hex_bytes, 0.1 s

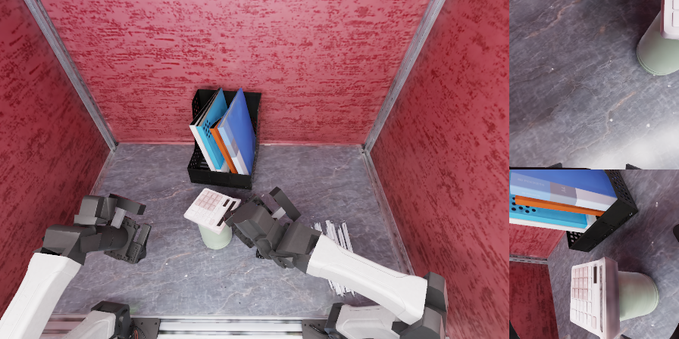R -52 642 345, -33 56 76, 59 75 -29, 51. L -331 724 297, 18 88 45, 93 0 -36, 66. Camera 887, 1 77 64, 100 -1 0

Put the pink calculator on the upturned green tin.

8027F07EE80C80280250C8008008008008008001BC
